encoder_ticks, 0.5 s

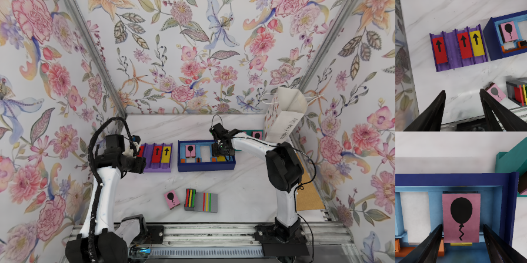R joints 35 116 87 -44 11 30, 386 -76 70, 33 1 -94, 4 -100 1, 72. L joints 11 62 57 -58 10 20, 253 325 192, 48 -8 -87, -18 -98 -1, 62. Camera -135 57 881, 64 0 -77, -1 -100 0
2444,3372,3036,1547,2170,2391,72,2177,2750,2697,1389,2162,2272,62

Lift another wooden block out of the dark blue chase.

2443,3351,3136,1429,2170,2390,72,2180,2750,2697,1389,2162,2272,63
